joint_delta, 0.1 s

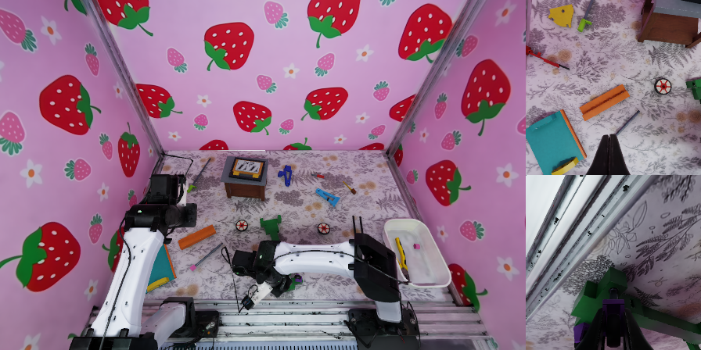R joints 75 114 85 -67 9 -56, 113 24 54, 11 -12 -99, 75 66 0, 17. L joints -1 61 65 -62 0 -1, 264 302 222, 50 0 -86, 0 -100 0, 0. Camera -122 61 885, 64 0 -77, -1 -100 -1

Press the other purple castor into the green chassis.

R499503499501502497483
